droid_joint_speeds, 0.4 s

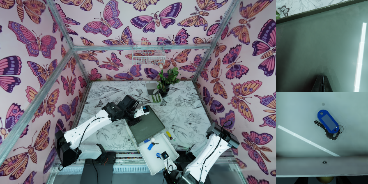R joints 134 80 56 -74 24 107, -85 -119 115, 36 18 -92, 47 -88 1, 43. L joints -48 72 69 -54 17 26, 177 36 223, 13 -58 -80, -98 -21 -1, 0. Camera -153 47 902, 64 0 -77, -1 -100 -1

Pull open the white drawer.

[0.00, -0.01, 0.03, -0.04, -0.01, -0.02, 0.52, 0.00, 0.00, 0.00, 0.00, 0.00, 0.00, 1.00]
